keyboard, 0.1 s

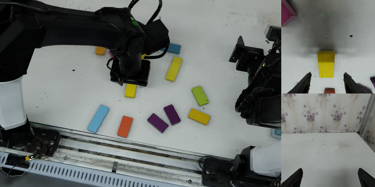R 329 589 443, 21 18 96, 98 0 -21, 91. L -30 677 360, 0 100 -1, 99 0 -16, 54. Camera 720, 0 90 43, 100 0 0

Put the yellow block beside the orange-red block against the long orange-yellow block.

L> f1
